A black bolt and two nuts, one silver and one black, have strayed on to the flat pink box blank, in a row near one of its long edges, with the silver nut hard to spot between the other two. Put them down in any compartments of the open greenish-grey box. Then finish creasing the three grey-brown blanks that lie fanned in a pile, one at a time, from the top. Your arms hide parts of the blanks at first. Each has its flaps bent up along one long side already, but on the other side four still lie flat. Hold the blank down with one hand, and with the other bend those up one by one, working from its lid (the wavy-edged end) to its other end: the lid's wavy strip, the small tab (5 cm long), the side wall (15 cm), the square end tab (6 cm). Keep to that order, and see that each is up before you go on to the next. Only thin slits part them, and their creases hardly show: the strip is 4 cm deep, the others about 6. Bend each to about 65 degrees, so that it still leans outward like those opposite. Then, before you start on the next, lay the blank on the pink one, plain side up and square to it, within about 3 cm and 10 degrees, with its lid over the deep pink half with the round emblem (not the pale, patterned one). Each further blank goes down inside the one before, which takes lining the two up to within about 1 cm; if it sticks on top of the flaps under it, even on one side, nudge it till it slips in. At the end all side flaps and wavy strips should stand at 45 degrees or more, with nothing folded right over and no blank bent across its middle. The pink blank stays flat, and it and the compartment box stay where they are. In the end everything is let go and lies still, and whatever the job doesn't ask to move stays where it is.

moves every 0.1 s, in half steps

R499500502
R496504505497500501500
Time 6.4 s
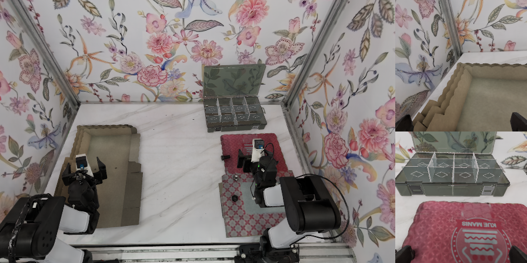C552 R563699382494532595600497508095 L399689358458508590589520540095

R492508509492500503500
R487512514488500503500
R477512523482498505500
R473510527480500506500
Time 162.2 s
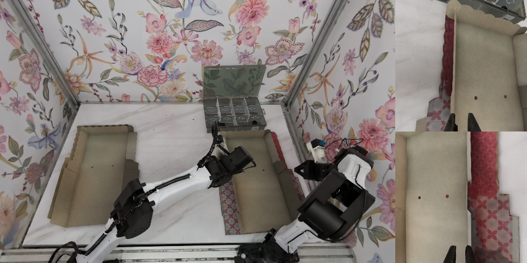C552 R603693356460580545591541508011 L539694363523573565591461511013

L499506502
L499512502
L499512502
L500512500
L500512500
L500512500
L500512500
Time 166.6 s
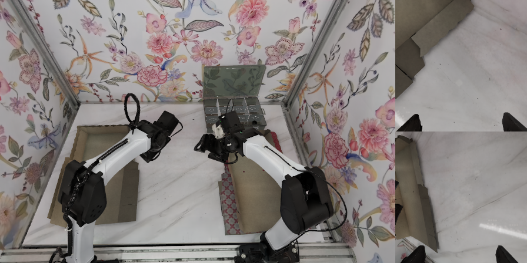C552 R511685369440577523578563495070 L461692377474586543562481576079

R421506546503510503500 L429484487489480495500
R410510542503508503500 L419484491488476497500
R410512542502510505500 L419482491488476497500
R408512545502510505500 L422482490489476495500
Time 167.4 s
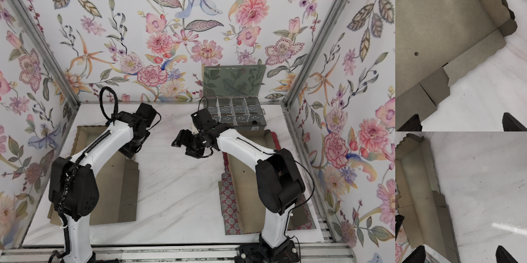C552 R486689375436574519574566489070 L439690379465588532546487588079

R405522537502508505500 L427494497488476497500
R405524537502510505500 L424504493484476497500
R403520543501510507500 L427512492481476498500
R429512537505510504500 L450510489484482497500
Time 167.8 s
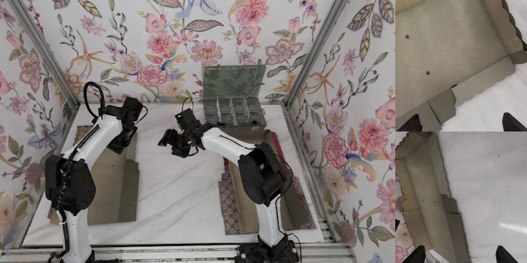C552 R472693377434573517572568487070 L427690381462589525536489593079

R428514534503510503500 L450506489486482498500
R424516535502510505500 L446504488486482498500
R410522537502508505500 L438504493486478496500
R413530530500508504500 L432506490484478497500
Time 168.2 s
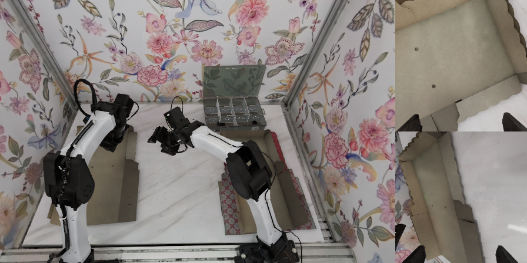C552 R461694380431571516569571486070 L418690382459589519528492596079

R423530526499508502500 L442506488484480497500
R437524525499508502500 L456506485484484497500
R448518525502508501500 L468506484486486496500
R461522520501508498500 L473504482488488497500
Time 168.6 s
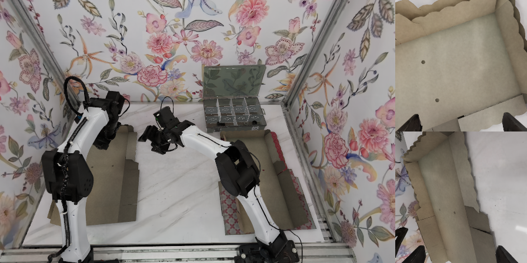C552 R452695383429568515567573484070 L411690383458590514522495598079

R469526515502508496500 L477504482488488497500
R473528512500508496500 L481504483488490497500
R474530510500506496500 L482504486490490498500
R473528512502506496500 L481506483488490497500
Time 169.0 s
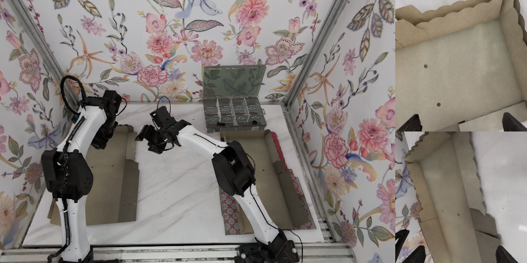C552 R449695383428568515566573483070 L408690384458590512519496598079

R475528513502506496500 L479504482490490498500
R475528513502506496500 L479504484491490496500
R477528512502506496500 L483504484491490496500
R483526510502506494500 L489504484491492496500
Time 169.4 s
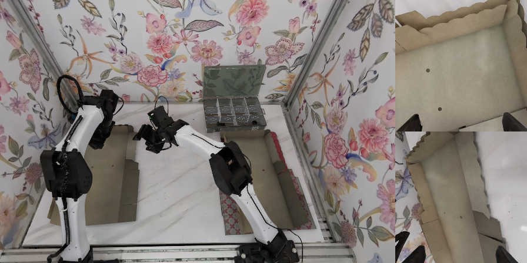C552 R446696384428568515565574483070 L405691384457590510517497599079

R488526508502506494500 L496504485491494496500
R490524509502506494500 L499504482491494496500
R490524509504506495500 L499504482493494497500
R490526509504506495500 L499504482493494497500
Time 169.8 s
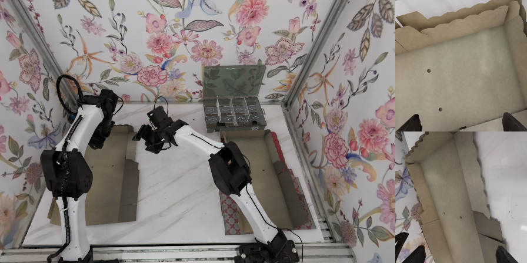C552 R446697384428568515566573482070 L405691383457590509516498599079

R491522507504506495500 L498504484493494497500
R492512508 L498504488494496498500
R496500509 L501504494
R498490510 L502502496
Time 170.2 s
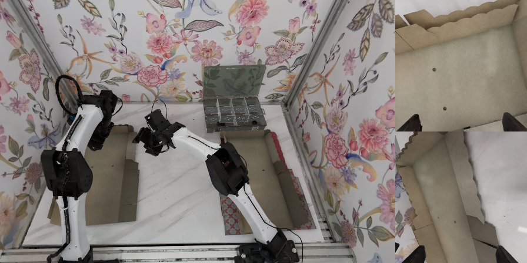C552 R445700384431570516568571481070 L405691382458590505514501599079

R499488508
R498490504
R499494502
R502496501
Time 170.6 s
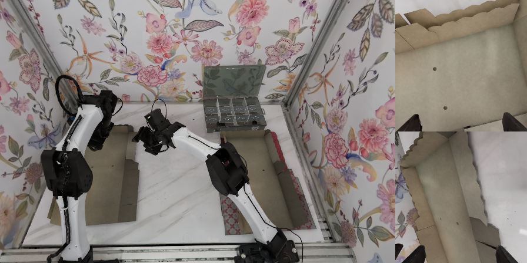C552 R444699385430569518567572482070 L405691381458591505514501599079

hold
hold
R487484510505500513500 L481522503499494497500
R473472521511504524500 L463546506501488494500
R473472523513504525500 L459550504501486494500
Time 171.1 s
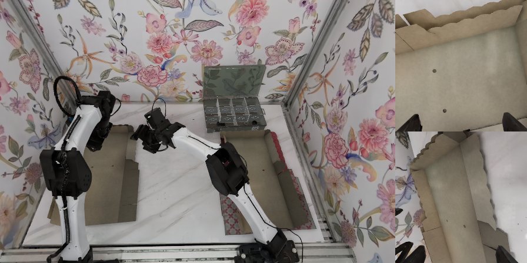C552 R442697387426564521562576484070 L402694381459591503511501599079

R470472524514504528500 L452564505501484494500
R468466528517506531500 L454568511501484492500
R470470524514504528500 L464556513503486493500
R479498517509504524500 L460562513503484493500
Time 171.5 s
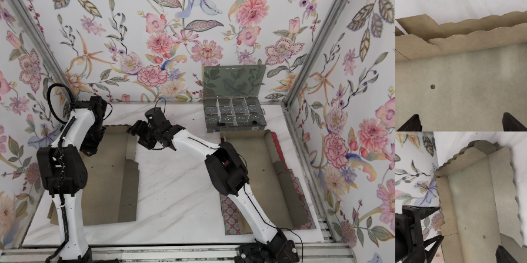C552 R438691391419551528550586489070 L394703382462593499502502600079

R486524511505506519500 L456566511503482493500
R493542506501504513500 L463556510502486494500
R494554504500504511500 L459564508503484493500
R492554508501504513500 L455568509503484493500
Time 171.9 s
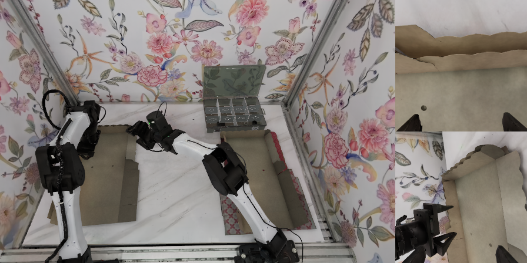C552 R436694392416544531543590490070 L388711382465594496494502600079

R494548504500504511500 L466556509503486493500
R501568498496504505500 L475552507502490494500
R505586493491502496500 L490540509503494497500
R508586492492502494500 L497528512
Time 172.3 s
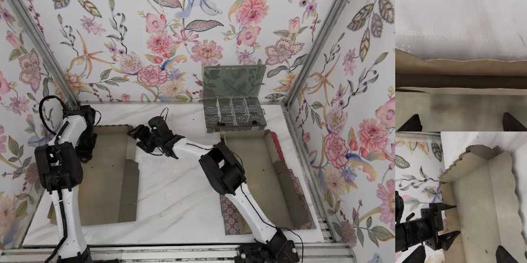C552 R436700393415542532540591488070 L383718383468594494488502599079

R515592485487500485500 L500534509
R523588477485498480500 L502542505
R522570479486498481500 L504540502
R518556484489498484500 L501528503
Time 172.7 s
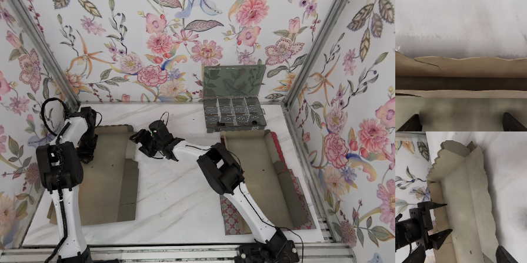C552 R437707392417547530544588484070 L383721383468594495488501599079

R515548487493498486500 L501522503
R509548489494498489500 L502522501
R507552490496498489500 L502520501
R507560490494500489500 L500522500
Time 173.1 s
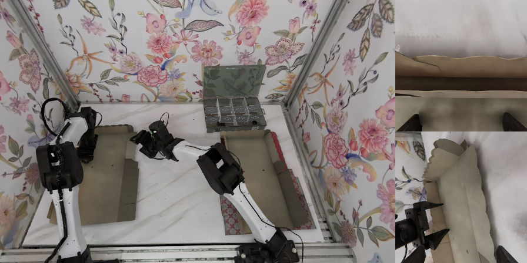C552 R438709391418549530545587483070 L383721383468594495488501599079

R505564489494500489500 L502522501
R505558489494500489500 L502520501
R497546488495500491500 L502520501
R490536487495498491500 L501520498
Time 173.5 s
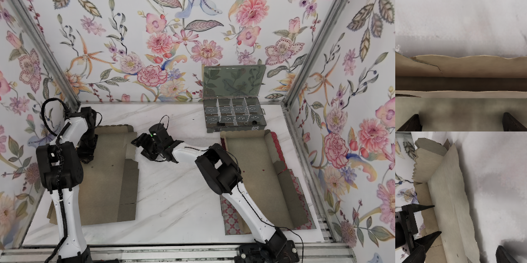C552 R438714391419551529548586481070 L383721383468594495488501599079

R484528487497498492500 L501520498
R488524488496498494500 L501520498
R493520491 L501518498
R499520493498498495500 L501520498
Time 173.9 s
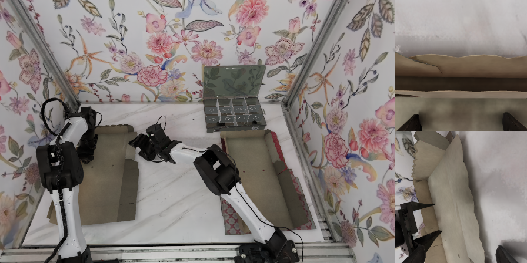C552 R435714390419551528548586482070 L383721383468594495488501599079

R500520496 L503518499
R501522494 L501518498
R502522494 L501520498
R502524494 L501518498
R502524494 L501518498
R502524494 L503518499
R502522494 L501518498
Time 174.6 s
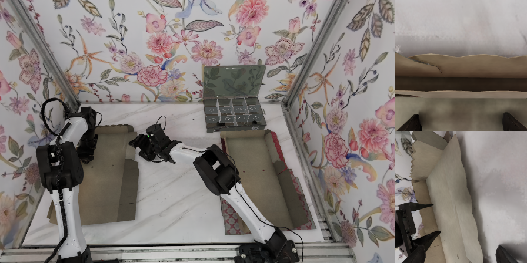C552 R435715390419552528548586482070 L383721384467594496488500599079

R502516494 L501518498
R502516494 L501518498
R502516494 L501520498
R502514494 L503520499
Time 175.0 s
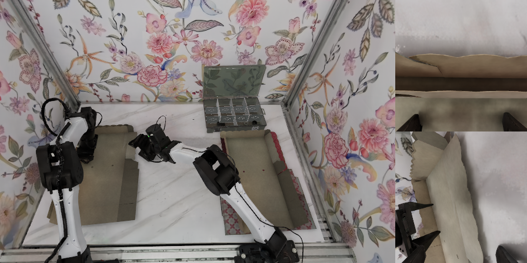C552 R435715390419552528548586482070 L383721384467594496488500599079

R502514494 L503518499
R502514494 L501518498
R502514494 L501518498
R502514496 L503518499
R502514496 L503518499
R502512496 L503518499
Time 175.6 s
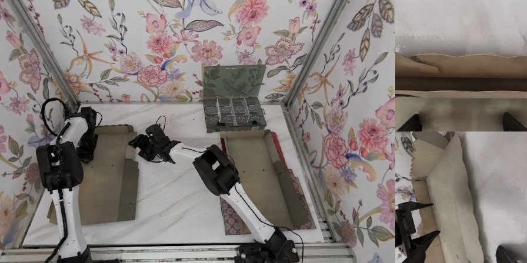C552 R435715390419552528549586483070 L383721384467594496488500599079

R504512495 L501518498
R504512495 L501518498
R504512495 L503518499
R503512497 L503518499
R503512497 L503518499
R500518496495502496500 L503518499
R494524493494504493500 L503518499
R488526488492504492500 L503518499
R486530483491502492500 L503518499
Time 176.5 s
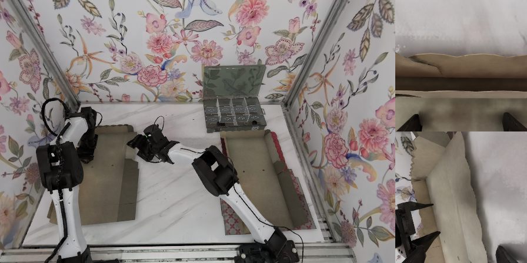C552 R433715389419552529549585483069 L383721384467594496488500599079

R487518485490500493500 L503518497
R489508491490500493500 L502518496
R492484499494500499500 L503518497
R493460501498500506500 L503520497
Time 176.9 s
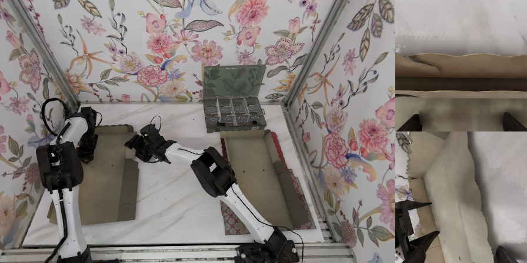C552 R431715389421554527551584482069 L383721384467594496488500599079

R493460501501500507500 L503518497
R492460503503500508500 L503518497
R492460503503500508500 L503518497
R492460503503500508500 L503518497
R492460503503500508500 L503518497
R492460503503500508500 L503520497
R492462503503500508500 L503518497
R492462503503500508500 L503518497
R492462503503500508500 L503518497
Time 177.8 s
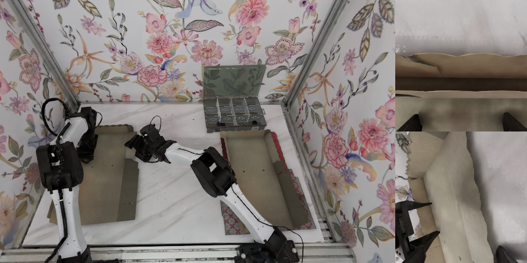C552 R431715389421554527551584481069 L383721384467594496488500599079

R494464504503500508500 L503518497
R494464504504500506500 L503518497
R494466504504500506500 L503518497
R494466504504500506500 L503518497
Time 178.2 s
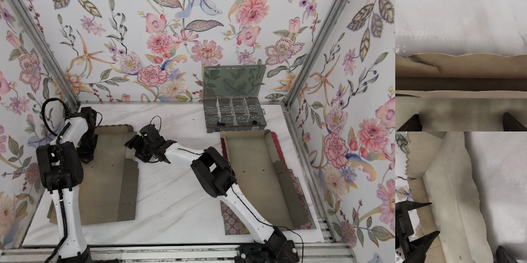C552 R431715388421555527551584480069 L383721384467594496488500599079

R495466507506500507500 L503518497
R495468507506500507500 L503520497
R495470507506498507500 L503520497
R495476507506500507500 L503518497
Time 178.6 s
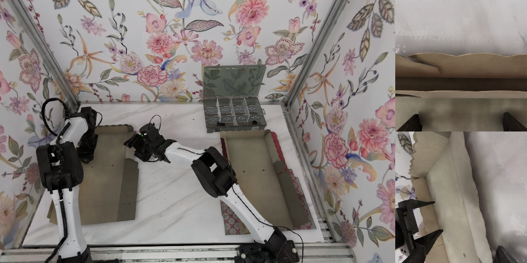C552 R431712388420554527550584480069 L383721384467594496488500599079

R495484507505500504500 L503518497
R498492506 L503518497
R498496506 L503518497
R498498504 L503518497
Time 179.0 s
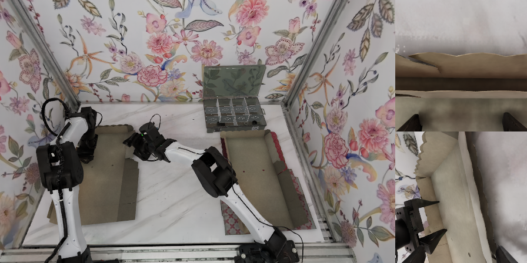C552 R430711389419552528549585481069 L383721384467594496488500599079

L503518497
L503520497
R502506501 L503518497
R502506501 L503518497
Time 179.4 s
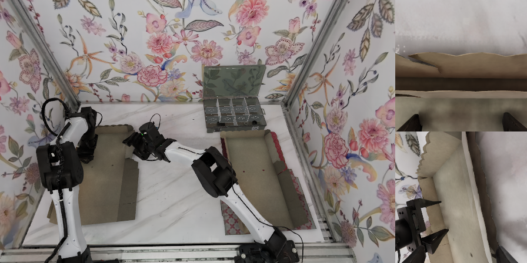C552 R430710389419552528548586482069 L383721384467594496488500599079

R502506501 L503518497
R502506501 L503518497
R502506501 L503518497
R502506501 L503518497
R494504499 L503518497
R486502498 L503520497
R481500498 L503520497
R482514492 L503518497
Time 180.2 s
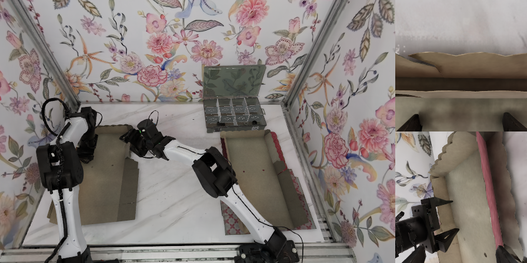C552 R427703390417547530544588485069 L383721384467594496488500599079

R487538490494500493500 L503518497
R492560488491500490500 L503518497
R494568489490502489500 L503518497
R497574492488502488500 L503520497
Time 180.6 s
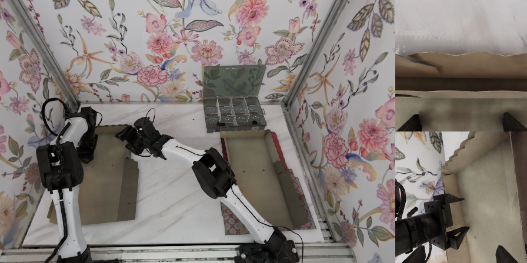C552 R424699389415544530542590488069 L383721384467594496488500599079

R501576494488502488500 L503518497
R505576493488504488500 L504518495
R507576494488504488500 L503518497
R507574494488504488500 L504518495
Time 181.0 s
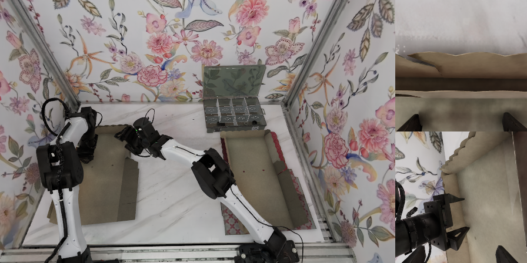C552 R424699389415544530542590488069 L383721384467594496488500599079

R507574494488502488500 L504518495
R507568494488502488500 L504518495
R507550494491502492500 L504518495
R504522495495502496500 L504520495
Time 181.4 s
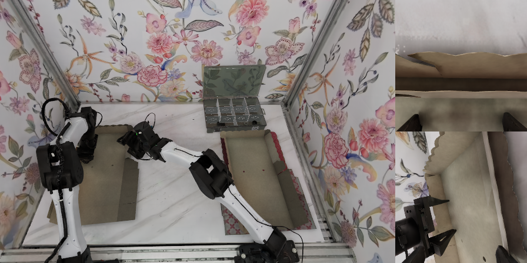C552 R424708389418549528546587483069 L383721384466594496488500599079

R502508496 L504520495
R502504496 L504520495
L504518495
R503504499 L504520495
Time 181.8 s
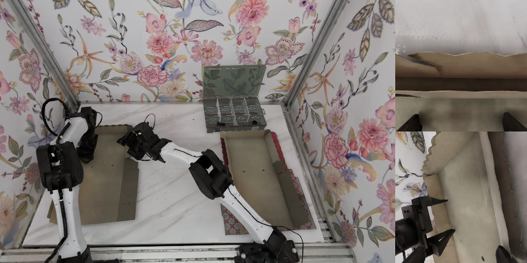C552 R424708388418550528547587482069 L383721384466594496488500599079

L504520495
L504518495
R499494502 L504520495
R499494502 L504520495
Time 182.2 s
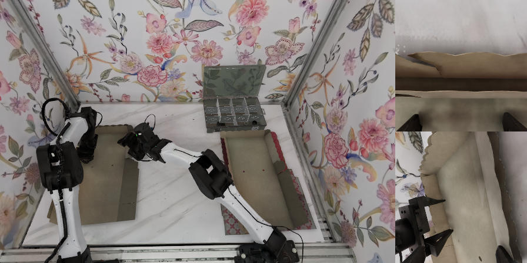C552 R425709388418550528547586482069 L383721384466594496488500599079

R499494502 L504518495
R499492502 L504518495
R504482502 L504520495
R509472504 L504520495
R520468504 L504518495
R529460504 L504518495
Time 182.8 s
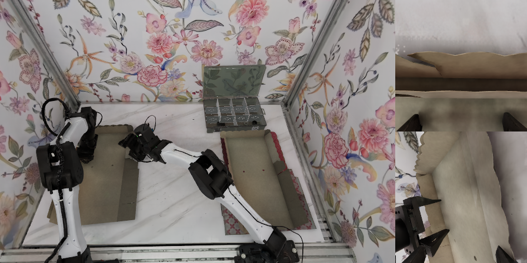C552 R426712387419553527549585481069 L383721384466594496487500599079

R539450506 L504520495
R544434515506498507500 L504518495
R542440518509498508500 L504520495
R535450520510498511500 L504520495
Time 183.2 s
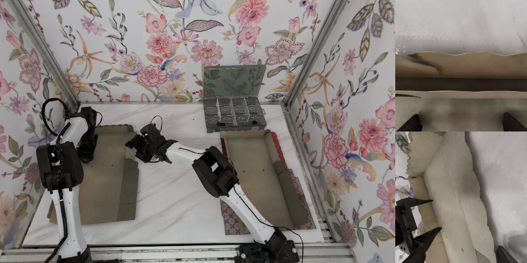C552 R433713387421555527551583477069 L383721384466594496487500599079

R518462514512496512500 L504520495
R503466508510494511500 L504518495
R495464507512494512500 L504520495
R495468507511496509500 L504520495
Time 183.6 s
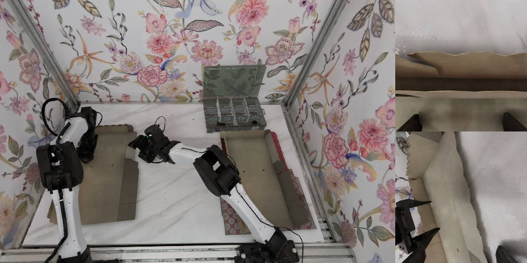C552 R435714388420554527549584478069 L383721384466594496487500599079

R495476507509496508500 L504518495
R492480508508496508500 L504518495
R491484507508496506500 L504518495
R489492506508496506500 L504518495
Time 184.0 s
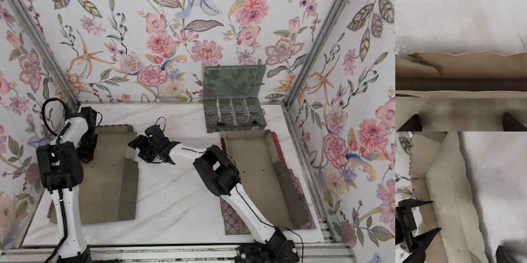C552 R435714388420552528548585480069 L383721384466594496487500599079

R489494504507496505500 L504520495
R491494505507496505500 L504520495
R493496506506498502500 L504518495
R493498506506498502500 L504518495
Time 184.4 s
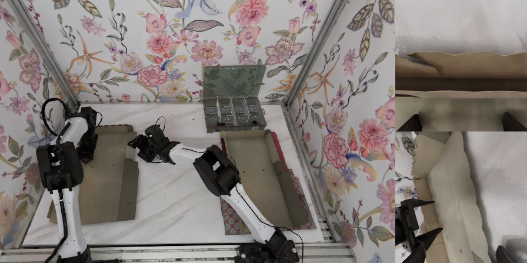C552 R435713388419551528548586480069 L383721384466594496487500599079

R494498504506498502500 L504520495
R495498507 L504518495
R496498505 L504520495
R496496505 L504520495
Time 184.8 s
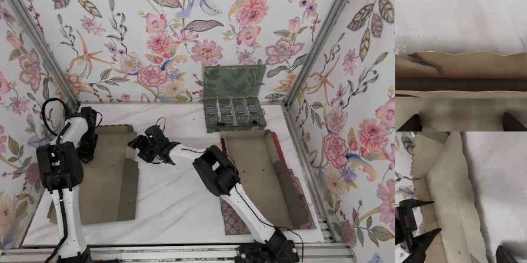C552 R434714388419551528548586481069 L383721384466594496487500599079

R497492503 L504518495
R497490503 L504520495
R497490503 L504520495
R497492501 L504518495
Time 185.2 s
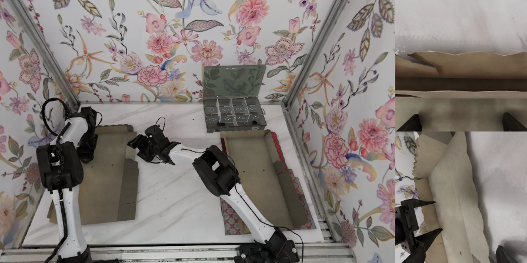C552 R434713389418550529547587483069 L382721384466594496487500599079

L504518495
L505520493
L505520493
L504520495
R504504511498498499500 L504518495
R506506522497498497500 L505518493
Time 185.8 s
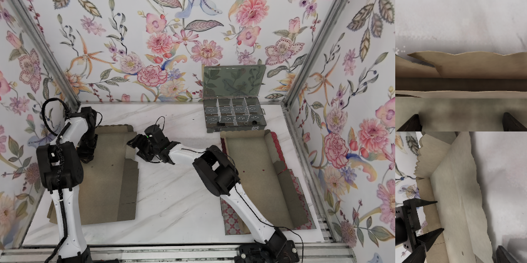C552 R433712389418549529546587484069 L382721384466594496487500599079

R509510530496498494500 L504518495
R517518536495500491500 L505520493
R521526527493502491500 L505520493
R518532519491500490500 L505520493
